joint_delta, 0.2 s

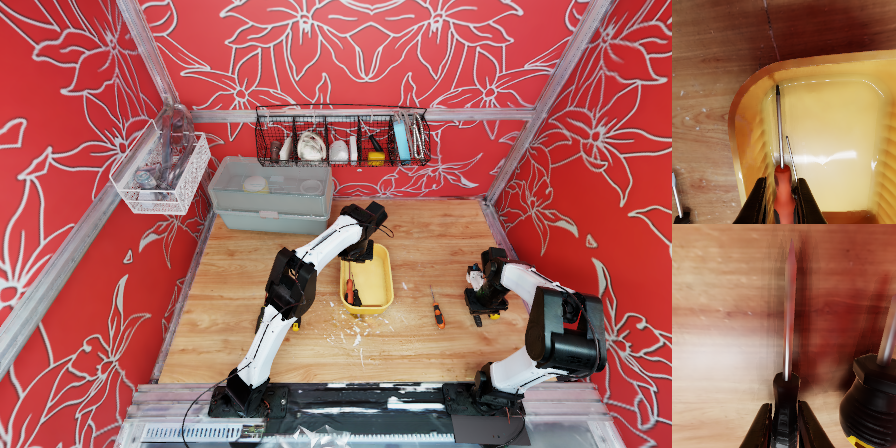R joints -10 90 48 -48 1 -11, 238 -358 21, 1 -3 -100, -1 -100 3, 16. L joints -39 133 124 -74 -9 -33, 388 21 91, 18 5 -98, -10 -99 -7, 20. Camera -142 77 892, 65 0 -76, -1 -100 0

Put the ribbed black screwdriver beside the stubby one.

R501495499499488492484 L498511510498492489499
